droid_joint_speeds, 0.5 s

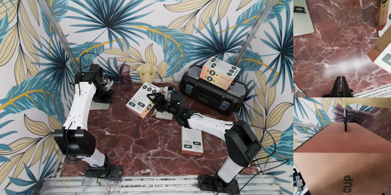R joints 42 100 62 26 -15 72, 361 84 229, 52 82 -23, 7 -30 -95, 56. L joints 5 87 96 -84 12 7, 305 302 249, 25 -16 -96, -6 -99 15, 2. Camera -135 55 883, 61 6 -79, 10 -100 0

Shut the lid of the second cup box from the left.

[-0.18, -0.39, -0.04, -0.23, 0.48, 0.15, 0.39, -0.02, 0.00, -0.01, 0.02, 0.01, 0.00, 0.67]
